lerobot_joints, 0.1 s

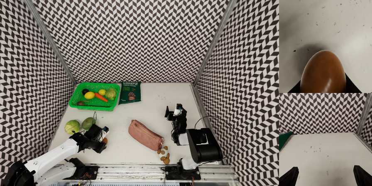R joints 4 88 15 66 6 2, 379 -298 125, 99 -5 -16, -5 -100 -2, 93. L joints -33 57 26 -42 0 -1, 154 205 30, 21 -15 -97, -53 -85 1, 51. Camera -110 -61 890, 64 1 -77, 0 -100 -1
{"right_j1.pos": 3.5, "right_j2.pos": 88.3, "right_j3.pos": 14.6, "right_j4.pos": 65.8, "right_j5.pos": 5.7, "right_j6.pos": 2.3, "right_grip.pos": 100, "left_j1.pos": -33.3, "left_j2.pos": 57.4, "left_j3.pos": 25.7, "left_j4.pos": -42.4, "left_j5.pos": -0.2, "left_j6.pos": -0.8, "left_grip.pos": 54}

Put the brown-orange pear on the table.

{"right_j1.pos": 3.5, "right_j2.pos": 88.3, "right_j3.pos": 14.6, "right_j4.pos": 65.8, "right_j5.pos": 5.7, "right_j6.pos": 2.3, "right_grip.pos": 100, "left_j1.pos": -33.2, "left_j2.pos": 61.9, "left_j3.pos": 28.4, "left_j4.pos": -41.7, "left_j5.pos": -0.6, "left_j6.pos": -1.7, "left_grip.pos": 48}
